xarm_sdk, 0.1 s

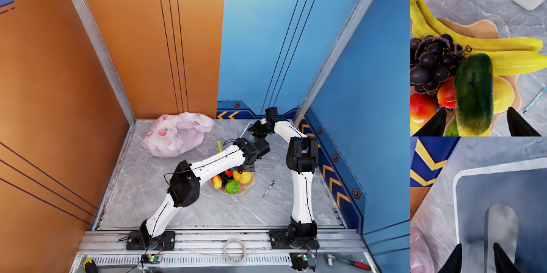R 583 -221 67, 48 40 -78, -42 -67 -61, 38. L 285 -87 151, 35 -2 -94, -3 -100 1, 72. Camera -142 78 876, 65 -1 -76, -1 -100 0
right.set_servo_cartesian([583.4, -221.2, 67.0, -142.1, -8.9, -39.2])
right.set_gripper_position(338)
left.set_servo_cartesian([284.9, -86.6, 151.5, 179.4, -20.5, -1.2])
left.set_gripper_position(640)

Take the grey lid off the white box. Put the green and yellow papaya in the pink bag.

right.set_servo_cartesian([586.4, -215.1, 62.3, -142.4, -8.8, -39.2])
right.set_gripper_position(339)
left.set_servo_cartesian([288.2, -84.8, 122.7, 180.8, -19.5, -2.2])
left.set_gripper_position(628)
